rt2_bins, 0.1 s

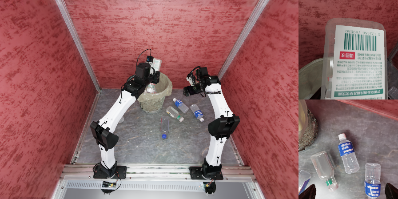R 481 -236 256, 47 13 -87, 33 -94 4, 86. L 479 33 432, 88 -39 -27, -38 -92 11, 58. Camera -126 68 903, 63 -1 -77, 1 -100 1

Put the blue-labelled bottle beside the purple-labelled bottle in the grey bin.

0 128 121 119 124 135 126 11 136 126 130 127 122 127 204
